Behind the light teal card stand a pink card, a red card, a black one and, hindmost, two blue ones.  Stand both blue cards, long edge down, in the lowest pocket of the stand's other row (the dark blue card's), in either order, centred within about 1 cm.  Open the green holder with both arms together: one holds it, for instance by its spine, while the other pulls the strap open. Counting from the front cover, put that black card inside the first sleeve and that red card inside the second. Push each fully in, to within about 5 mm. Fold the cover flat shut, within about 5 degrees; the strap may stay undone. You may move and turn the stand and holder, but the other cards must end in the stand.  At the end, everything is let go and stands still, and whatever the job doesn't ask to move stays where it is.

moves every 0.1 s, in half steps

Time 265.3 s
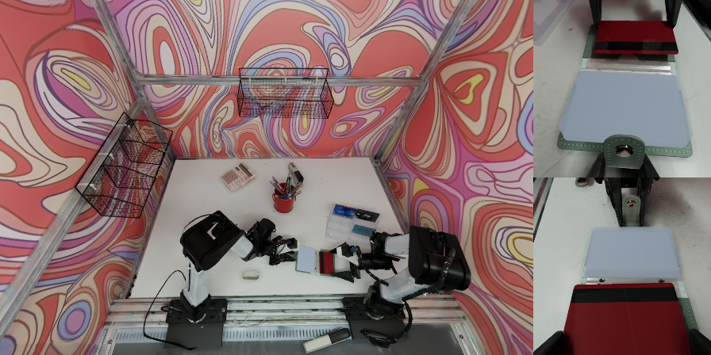C551 R566717319413548511514503599084 L532720327585551491491498400021

R501514514508492501500
R500508513508494501500
R500504510507496499500
R500500510507498499500
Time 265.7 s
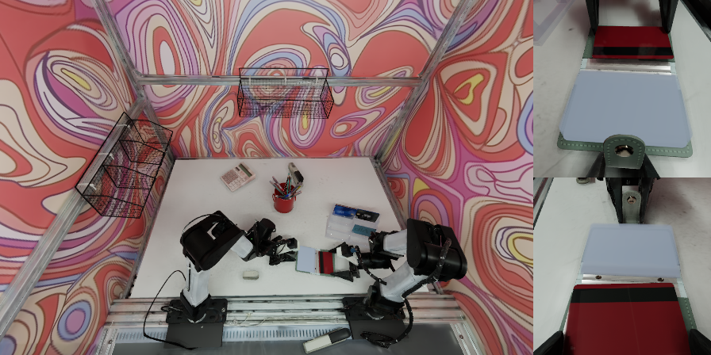C551 R566718319412547510512501599084 L532720327585551491491498400021

R501500507
R501500507
R501500504
R501500504
R501500504
R501502504
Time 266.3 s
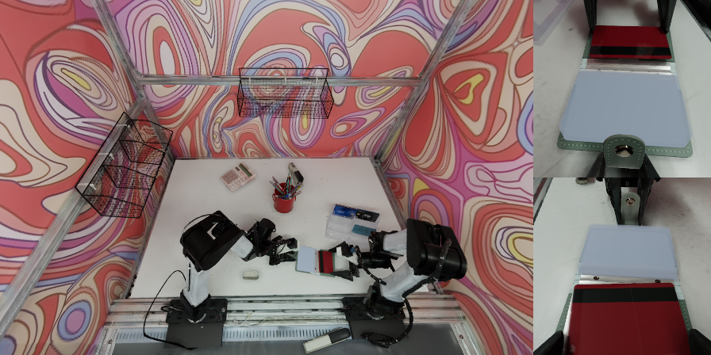C551 R566718320412547510511499599084 L532720327585551491491498400021

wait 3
R501484502
R501466502
R508452504491504495500
R512446499478510492500
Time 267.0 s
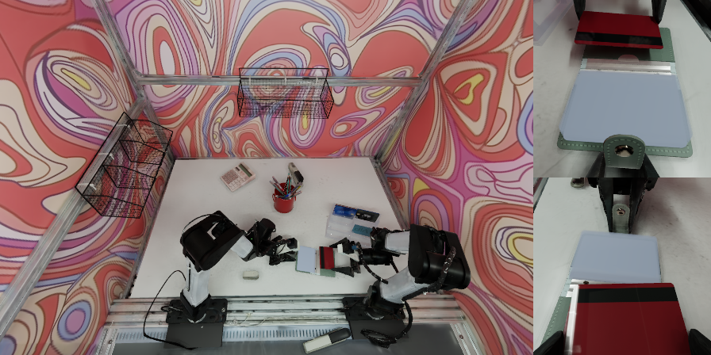C551 R567714323413548513511494599084 L532720327585551491491498400021

R518452496462518487500
R524460492448526482500
R528466494440530478500
R532468495437532478500
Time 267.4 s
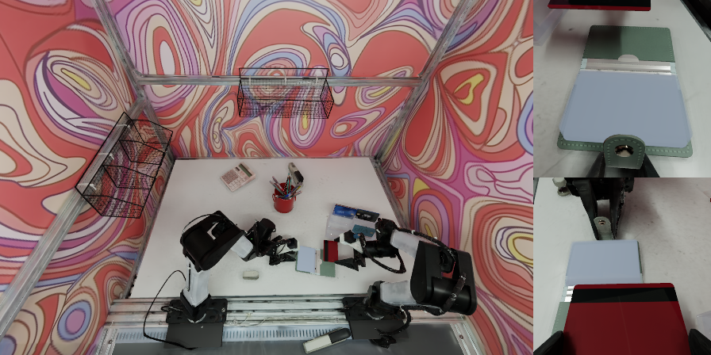C551 R570706327418556514521506598084 L532720327585551491491498400021

R535470496436534476500
R536470495438534475500
R536470495439534474500
R538468493441536473500
